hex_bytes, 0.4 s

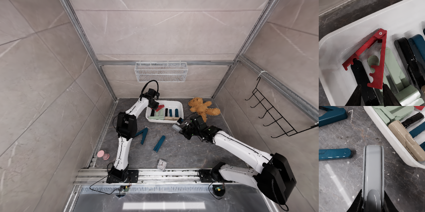R 167 669 316, -49 78 38, 61 -1 79, 26. L -40 688 573, 23 88 41, 88 -1 -47, 29. Camera 801, 0 76 64, 100 0 0

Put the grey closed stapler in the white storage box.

A1B9DC8176407E9A55FFF73B6906C19278066038DC
